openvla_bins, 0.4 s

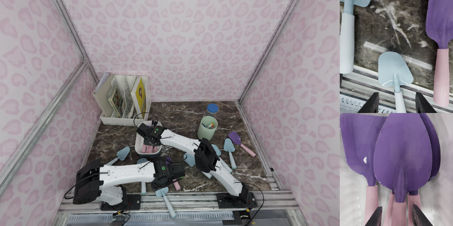R -118 180 919, -19 25 95, 98 13 16, 34. L -47 367 742, -5 58 81, 92 -28 26, 46. Camera 894, 1 -64 -77

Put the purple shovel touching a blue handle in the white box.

137 110 108 126 121 126 101 148 128 138 132 128 129 135
